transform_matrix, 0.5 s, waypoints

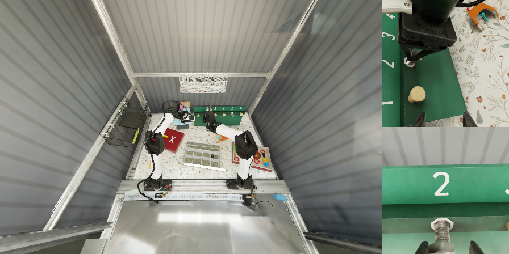R 531 -102 192, 93 -3 -37, -2 -100 2, 35. L 468 41 217, 21 -81 -55, -75 22 -62, 34. Camera -147 49 897, 61 1 -79, -1 -100 -2
right matrix: 0.374 -0.023 0.927 0.531 0.010 -1.000 -0.028 -0.102 0.927 0.019 -0.374 0.192; gripper: 0.035
left matrix: -0.623 -0.753 0.211 0.468 -0.543 0.221 -0.810 0.041 0.564 -0.619 -0.547 0.217; gripper: 0.034

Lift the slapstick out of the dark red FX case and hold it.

right matrix: 0.385 -0.005 0.923 0.527 0.015 -1.000 -0.012 -0.100 0.923 0.018 -0.384 0.189; gripper: 0.036
